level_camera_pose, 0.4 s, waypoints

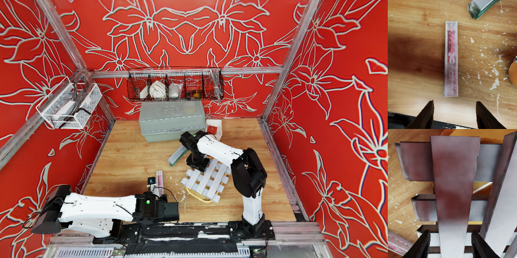R 1 757 399, 0 100 -2, 87 -1 -50, 50. L -182 745 241, -10 82 56, 98 0 18, 50. Camera 859, -2 74 67, 100 3 0
R500689350500600498587499450050 L454686310490582556598500518050

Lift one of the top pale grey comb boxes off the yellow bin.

R501691350501600499587499450049 L454686310490582556598500518049
